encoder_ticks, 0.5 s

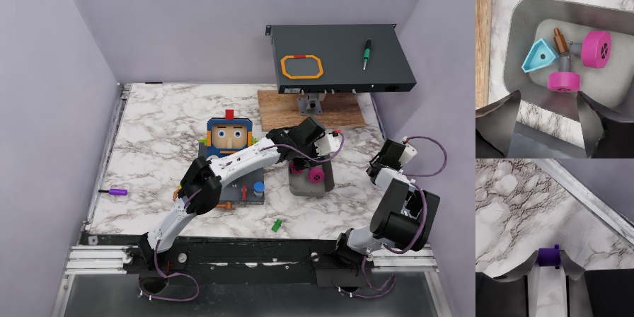R joints -27 84 36 2 16 16, 289 -490 46, 47 -55 -69, -76 -65 1, 22. L joints -59 133 125 -38 1 25, 320 -196 134, 35 -59 -73, -94 -20 -29, 66. Camera -164 42 956, 49 -1 -87, -1 -100 1
1743,3001,2462,2067,2236,2228,22,1376,3562,3467,1617,2057,2328,66

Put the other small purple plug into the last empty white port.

1663,2866,2358,2037,2247,2241,8,1376,3562,3467,1617,2057,2328,67
